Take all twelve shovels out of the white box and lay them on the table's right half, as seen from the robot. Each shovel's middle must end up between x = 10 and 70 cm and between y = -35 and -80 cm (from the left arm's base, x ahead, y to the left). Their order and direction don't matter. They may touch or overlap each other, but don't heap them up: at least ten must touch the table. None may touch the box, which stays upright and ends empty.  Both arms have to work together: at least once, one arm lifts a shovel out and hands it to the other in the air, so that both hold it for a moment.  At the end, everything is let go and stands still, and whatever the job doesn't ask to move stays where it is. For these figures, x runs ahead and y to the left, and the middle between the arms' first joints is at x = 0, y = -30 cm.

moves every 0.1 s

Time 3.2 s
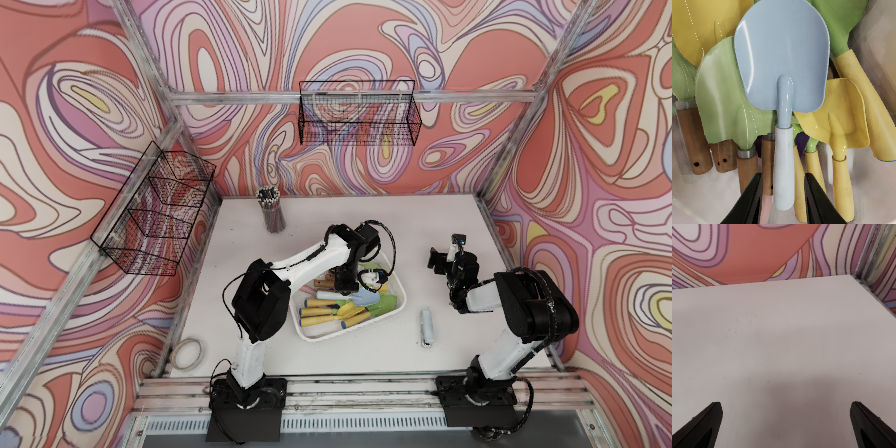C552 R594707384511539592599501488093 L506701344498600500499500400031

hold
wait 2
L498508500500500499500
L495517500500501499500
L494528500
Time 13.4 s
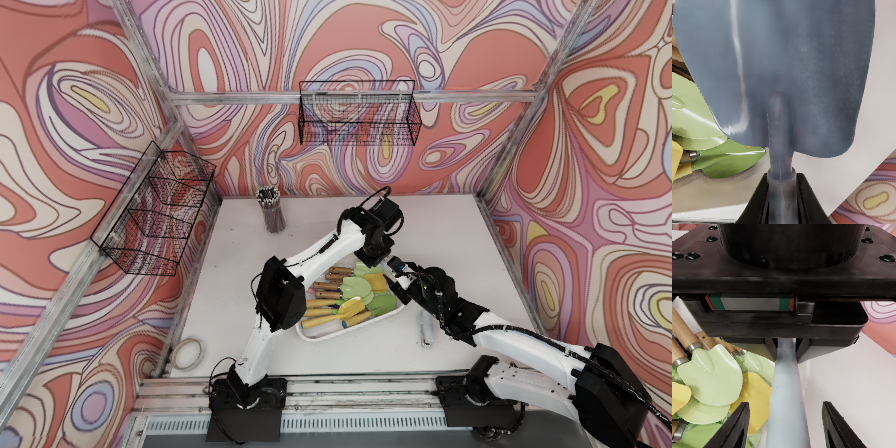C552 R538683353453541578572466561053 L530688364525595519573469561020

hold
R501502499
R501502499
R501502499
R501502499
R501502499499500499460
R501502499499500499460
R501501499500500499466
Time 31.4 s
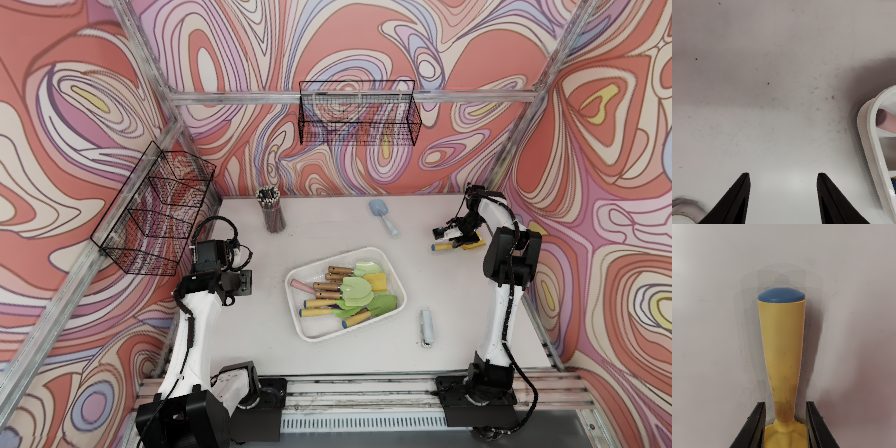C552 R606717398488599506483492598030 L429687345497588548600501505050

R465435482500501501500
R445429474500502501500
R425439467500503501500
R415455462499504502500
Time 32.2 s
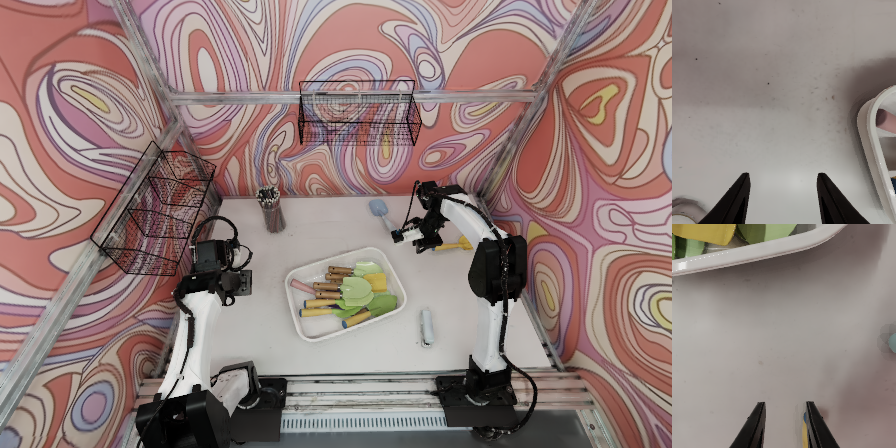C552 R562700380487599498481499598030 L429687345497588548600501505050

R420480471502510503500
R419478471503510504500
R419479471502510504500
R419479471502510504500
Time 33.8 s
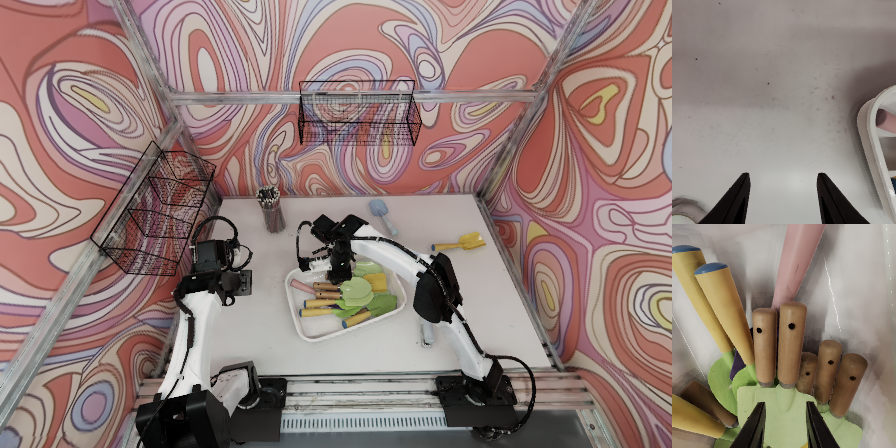C552 R496701353484599497493502600031 L429687345497588548600501505050

R491496502502502503500
R492496502502501503500
R493496501
R494496500
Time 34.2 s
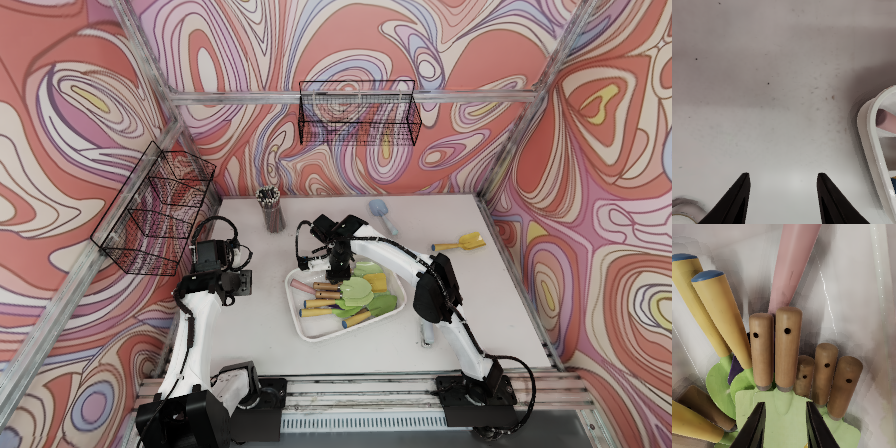C552 R495701354482598498494501600031 L429687345497588548600501505050

R495496500
R497497500
hold
hold
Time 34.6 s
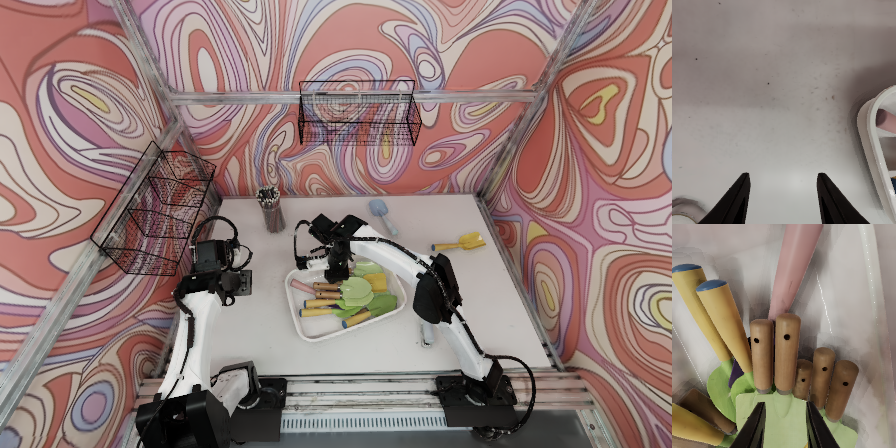C552 R493700354481598499494500600031 L429687345497588548600501505050

hold
R499508501500502499500
R496516502500503499500
R494525502500504499500
R494533501499505499500
R496536500499504498500
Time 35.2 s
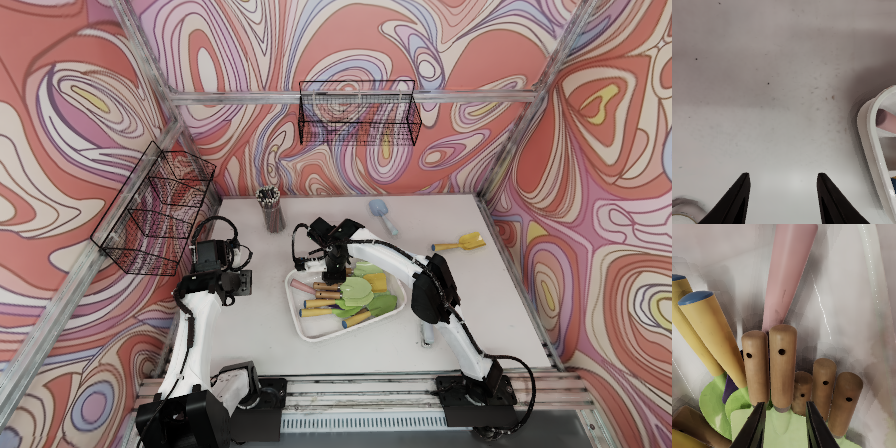C552 R491705354480598499498500600031 L429687345497588548600501505050

R496533501500503498500
R496527501
R497523501
R499519501
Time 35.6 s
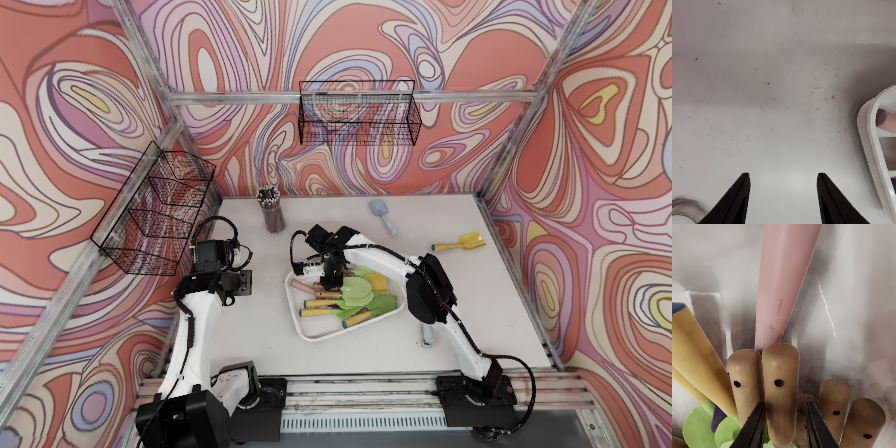C552 R489712355480598499499500600031 L429687345497588548600501505050

R501517501
R503514500
R505512499
R505510499
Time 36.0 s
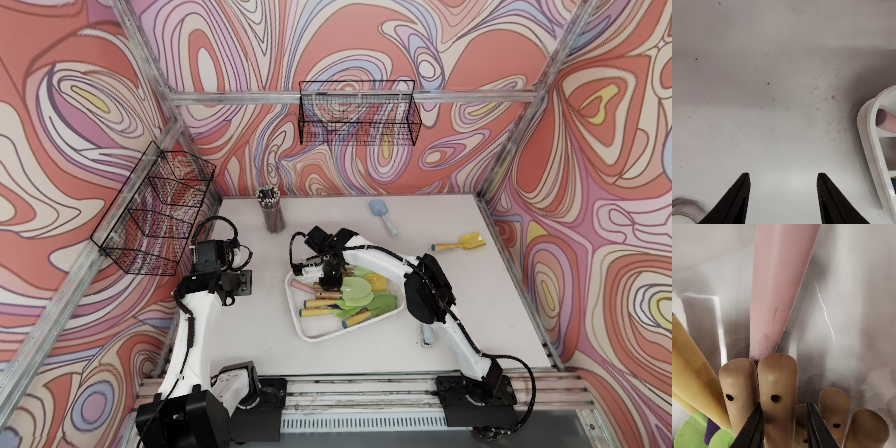C552 R488713355479598500500500600031 L429687345497588548600501505050

R506510498
R506509498
R506509498
R505507499
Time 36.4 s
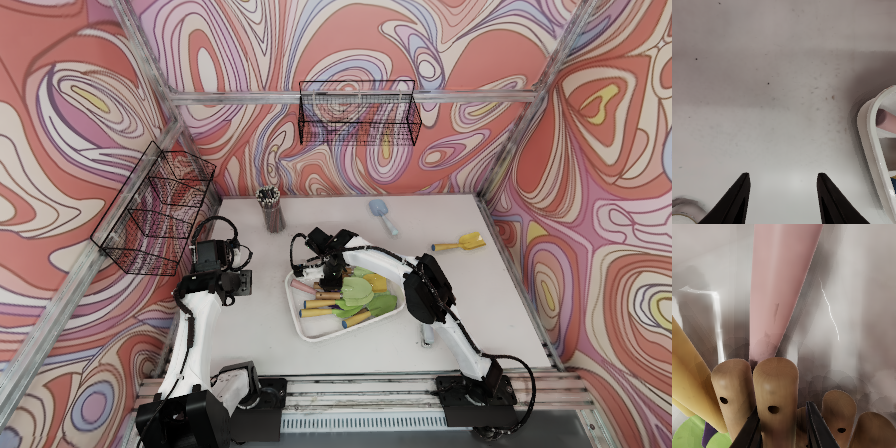C552 R489715355480598500500500600031 L429687345497588548600501505050

R503504500
R502503500
R502502500
R502502499
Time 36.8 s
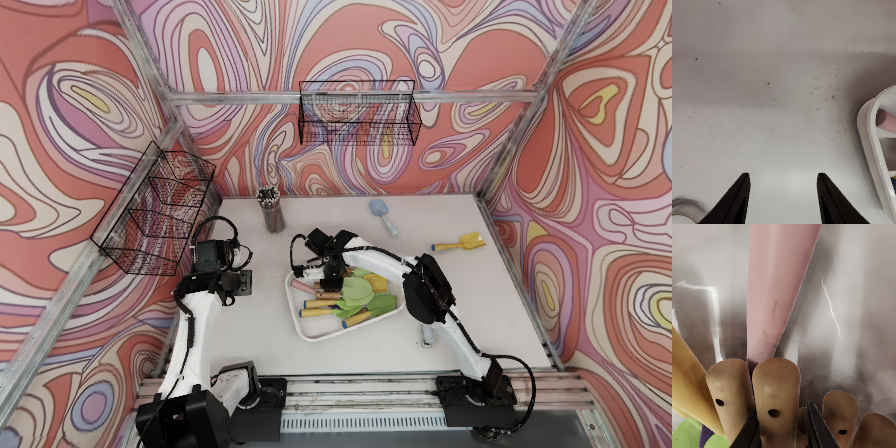C552 R489715355481598500500500600031 L429687345497588548600501505050

R502501499
hold
hold
hold
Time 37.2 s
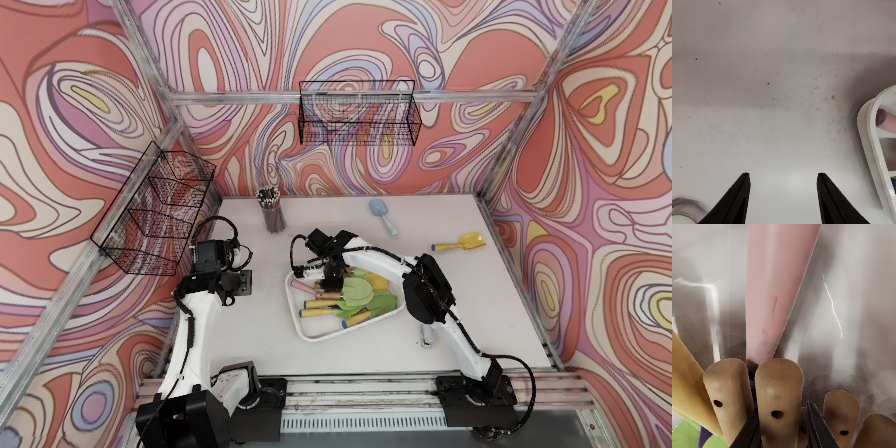C552 R490716355482598500500500600031 L429687345497588548600501505050

R500499500500500500470
R499499500500500501470
R499499500500500501479
R499499500500500501479
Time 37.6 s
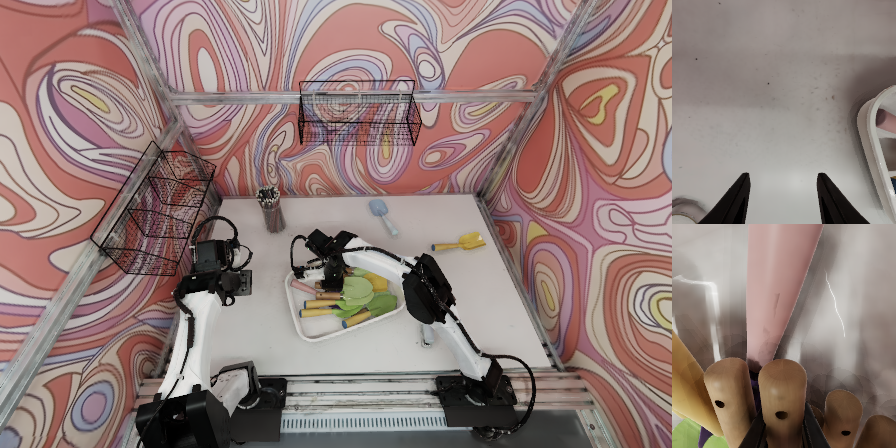C552 R490716355482598500500500600023 L429687345497588548600501505050

R499498500500500501479
R500489500
R500480500
R504464501
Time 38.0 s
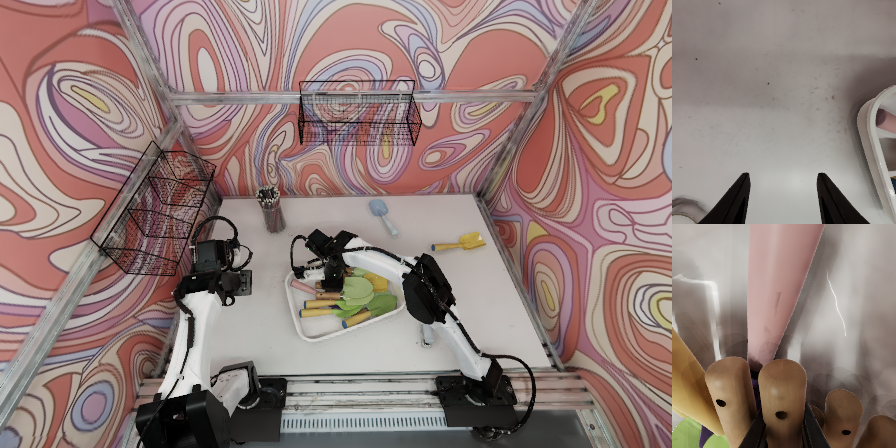C552 R490716354483598500500500600023 L429687345497588548600501505050

R506447503
R522436514503501501490
R538432524504502500490
R560448538506503498490
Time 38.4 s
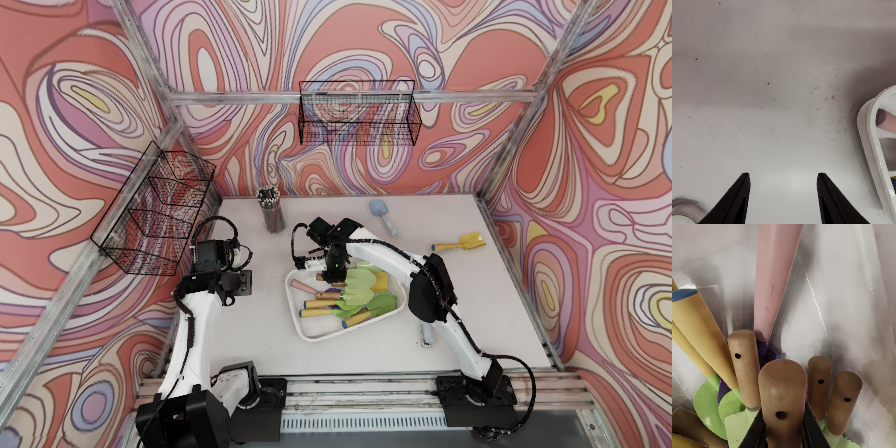C552 R494704358483599500501500600023 L429687345497588548600501505050

R575460551508504498490
R581474557510504498490
R580486557511502497490
R574492557512501497490
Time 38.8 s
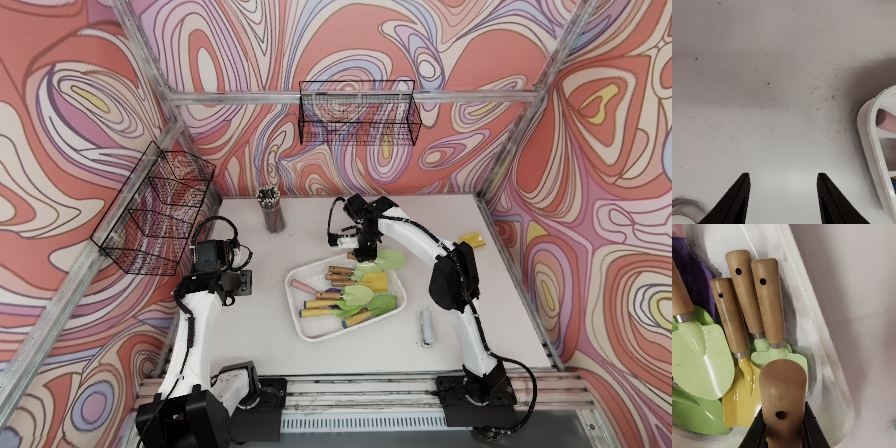C552 R520700374488599505510497599023 L429687345497588548600501505050

R569494559514499498490
R568491560515499499490
R569490562515500499490
R571489563515500498490
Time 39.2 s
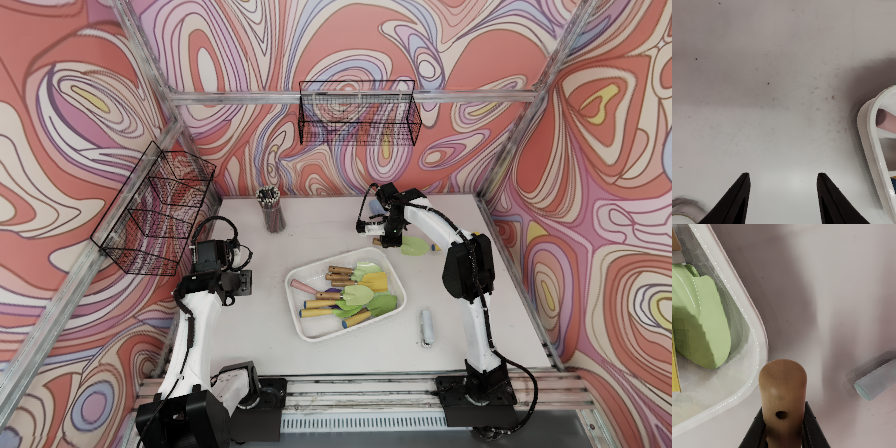C552 R543703391490599513515489598023 L429687345497588548600501505050

R571492563514500497490
R568499563514500496490
R566508561512499496490
R556520551510499496490
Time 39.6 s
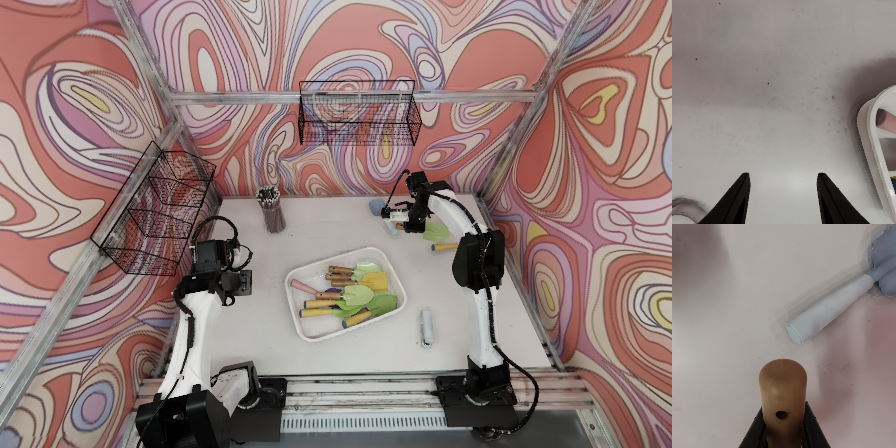C552 R565705408493597522518479596023 L429687345497588548600501505050

R548526545510499496490
R532528533509498497490
R521528526508498497490
R511524517506498498490
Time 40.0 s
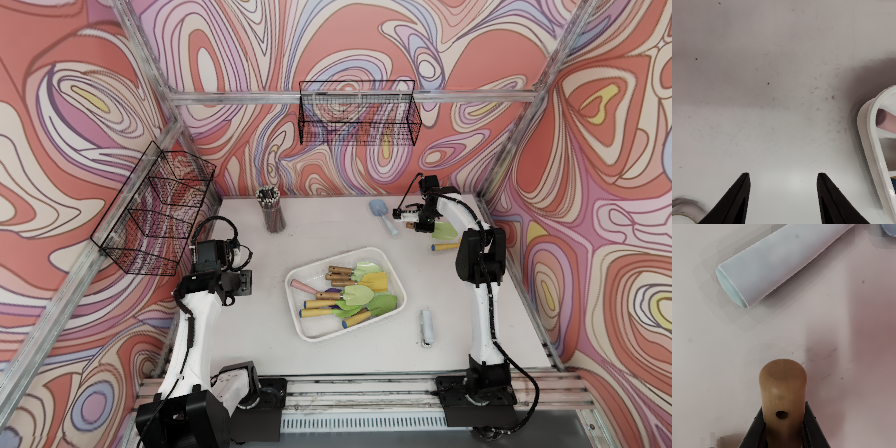C552 R575716415495596527519475595023 L429687345497588548600501505050

R506520513505498498490
R505510511505499498490
R505503510504499499490
R506499510504500499490
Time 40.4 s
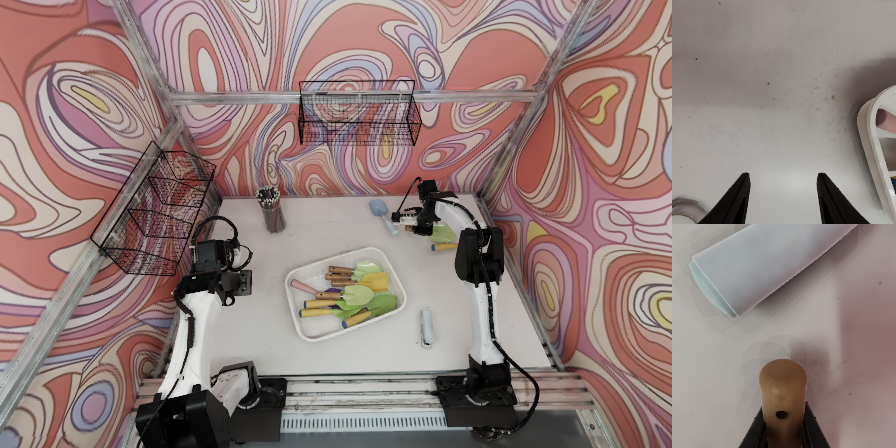C552 R575720416495596528518473595023 L429687345497588548600501505050

R506498508503500499490
R504499507503499499490
R504499506
R504499505
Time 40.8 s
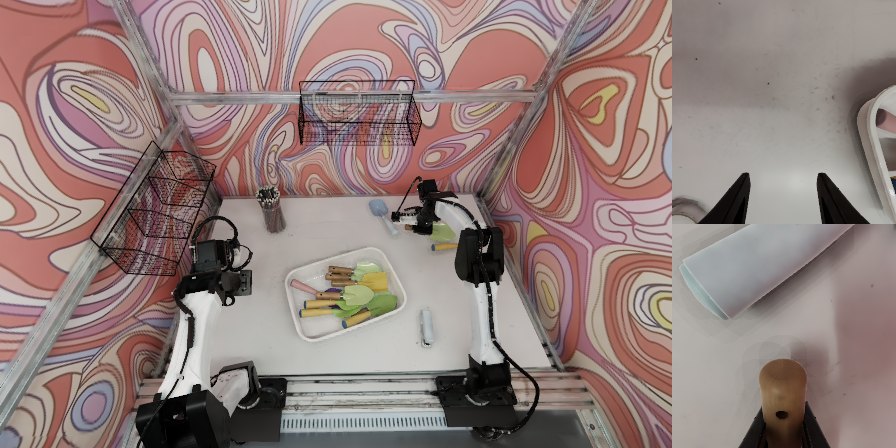C552 R575719417495595530517471594023 L429687345497588548600501505050

R504500503
R504500502
R503500501
R503501500
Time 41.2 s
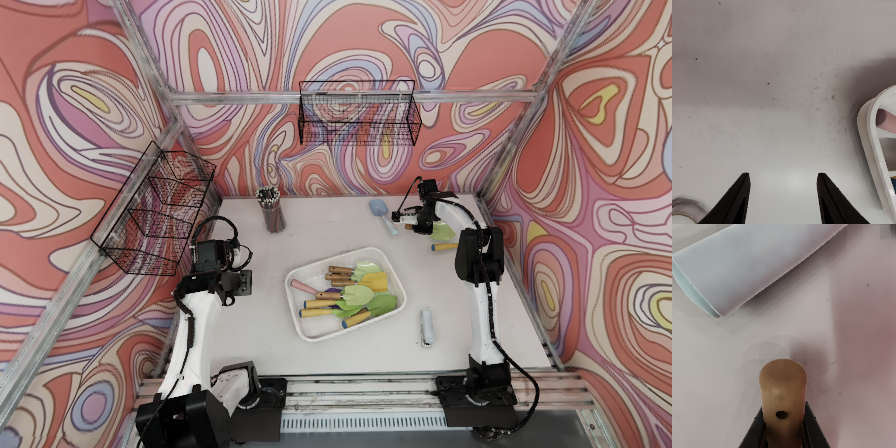C552 R576720418496595531516470594023 L429687345497588548600501505050

R502500500
hold
hold
hold
R499499500500500500514
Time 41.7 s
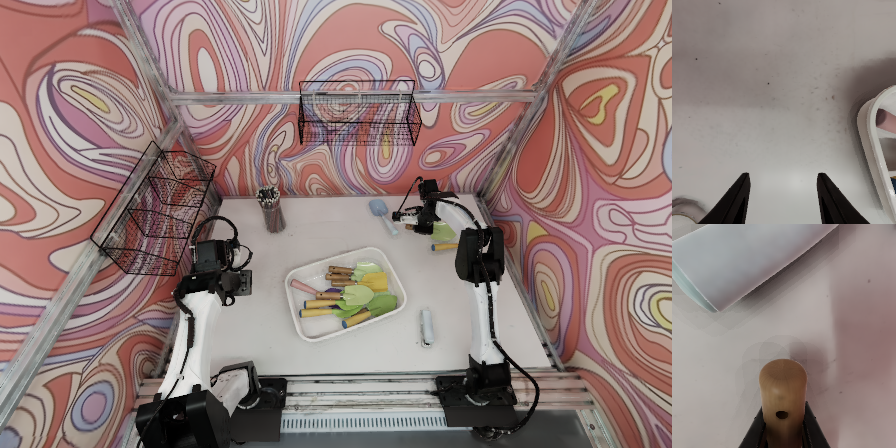C552 R576720418496595531517470594023 L429687345497588548600501505050

R499498500500500500511
R499489499500500500509
R499479498
R496458494499500500500
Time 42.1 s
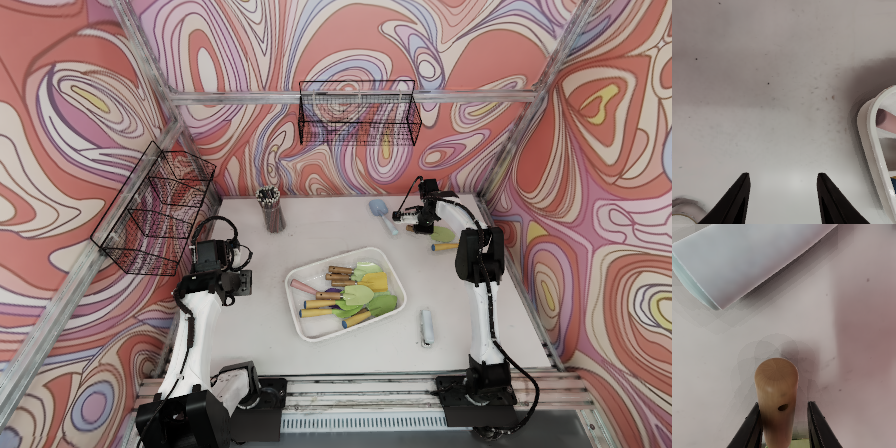C552 R576718418496595530517471594033 L429687345497588548600501505050

R493440490498499500500
R476432474496498500500
R462433456493497501500
R443454436489496501500
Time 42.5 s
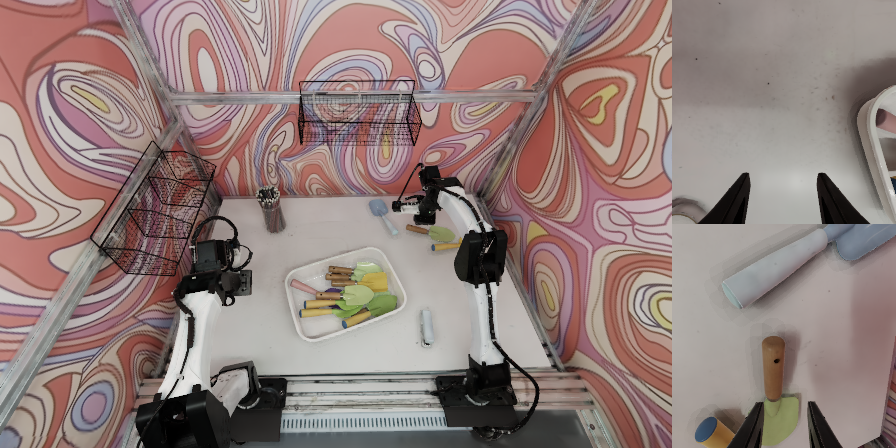C552 R571703414496596528515473595033 L429687345497588548600501505050

R430463428490496501500
R427473427491497501500
R431482429492499501500
R435487434492501502500
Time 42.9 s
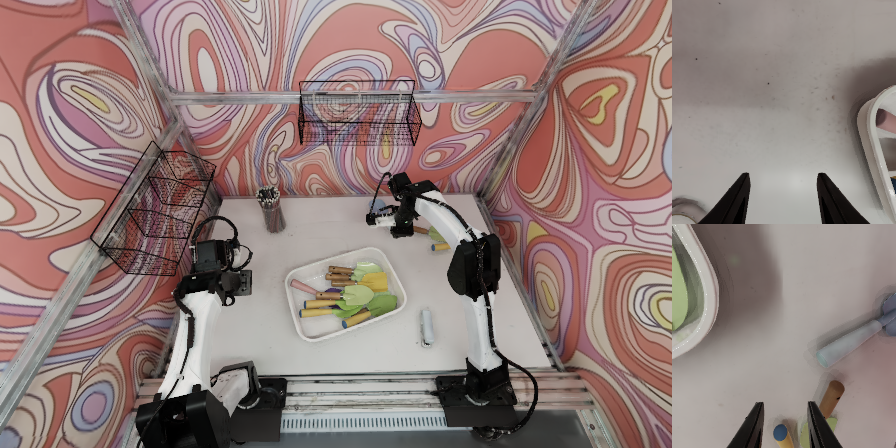C552 R546698394494598519506482598033 L429687345497588548600501505050

R438490435492502501500
R437488435493502502500
R436487434493502502500
R437486432493502502500
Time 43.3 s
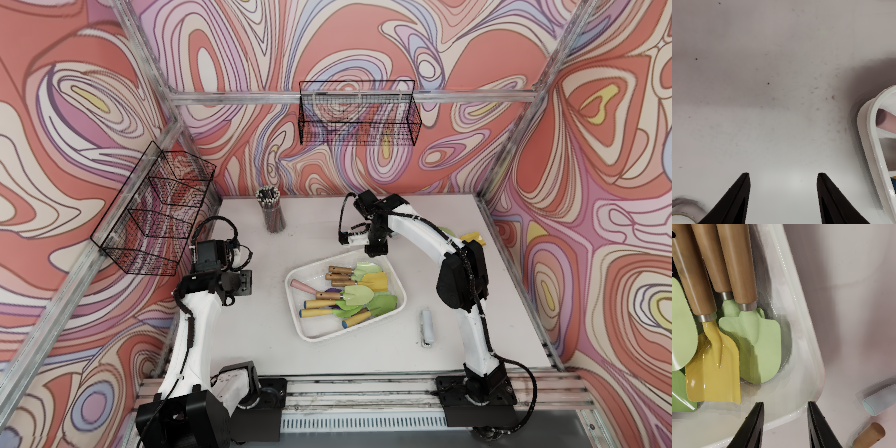C552 R524699375494599511502489599033 L429687345497588548600501505050

R438486433493502502500
R442490437492502502500
R444494443492503503500
R455506452492503502500
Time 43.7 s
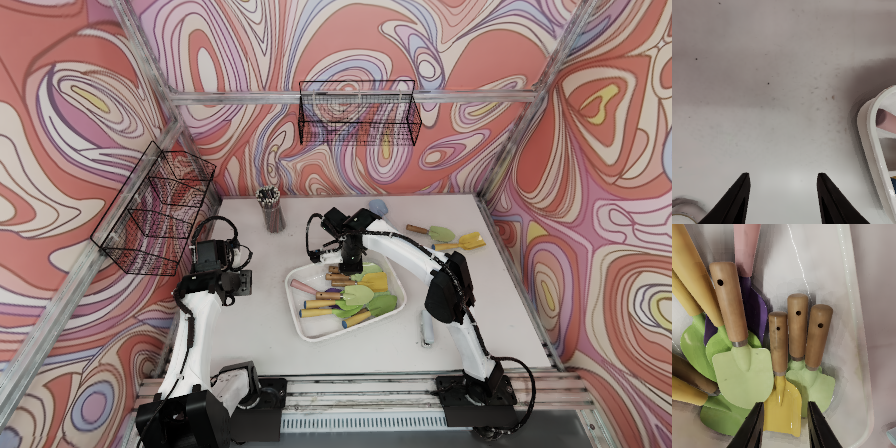C552 R504696358491599508499492600033 L429687345497588548600501505050

R465518458491503500500
R478519469492503499500
R484516478494503500500
R490508486496503501500
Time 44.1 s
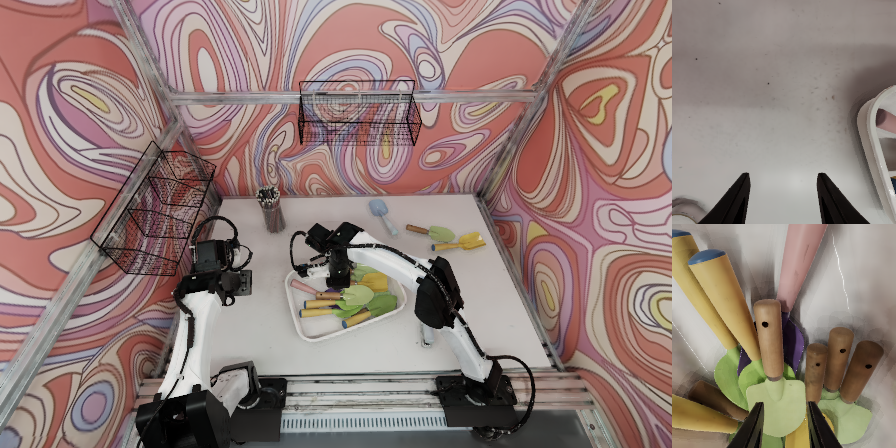C552 R497702350493600503500497600033 L429687345497588548600501505050

R493504490496502501500
R495503490496502501500
R496503490496501501500
R496501490497501501500
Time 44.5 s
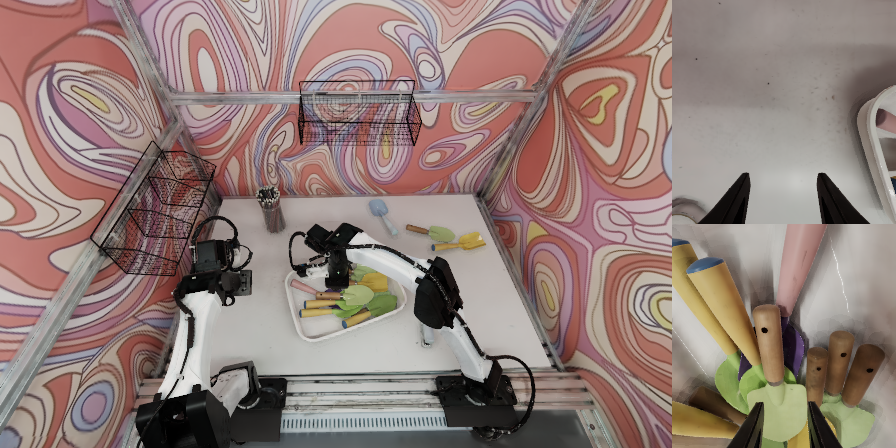C552 R496702350492600503502497600033 L429687345497588548600501505050

R497501490497500501500
R498501491
R499501493
R499499496
